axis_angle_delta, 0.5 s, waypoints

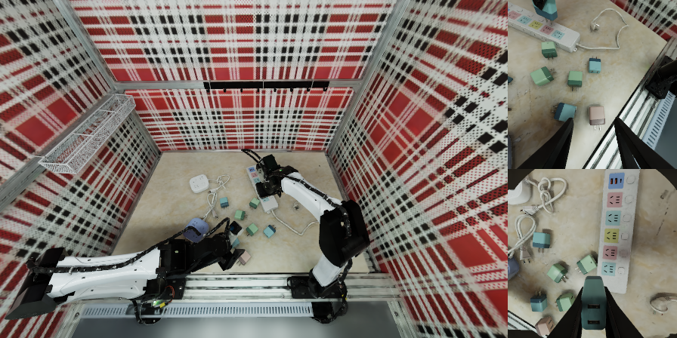R 358 -108 129, 30 26 -92, 39 -91 -13, 26. L 120 -1 130, 38 -59 -71, -74 -66 15, 58. Camera -53 -67 796, 64 0 -77, -1 -100 -1

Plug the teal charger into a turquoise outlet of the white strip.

right position: 2.6 -1.8 -2.2; rotation: -0.63 -0.63 -0.46 8.2; gripper: 0.0
left position: -3.6 0.3 -2.7; rotation: 0.83 0.54 0.13 12.6; gripper: 5.8
